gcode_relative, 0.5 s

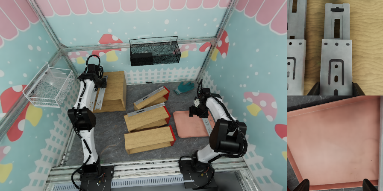R 293 -369 109, 10 3 -99, -18 -98 -5, 69. L 564 303 204, 56 -2 -83, 0 -100 2, 41. Camera -104 2 863, 63 -2 -77, -6 -100 -3

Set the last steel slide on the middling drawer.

T1 G91 G1 X-17.9 Y-82.0 Z-37.4 A-5.0 B-2.1 C3.1 S69.4
T2 G91 G1 X0.2 Y-1.0 Z2.5 A0.0 B-0.5 C-0.5 S0.0
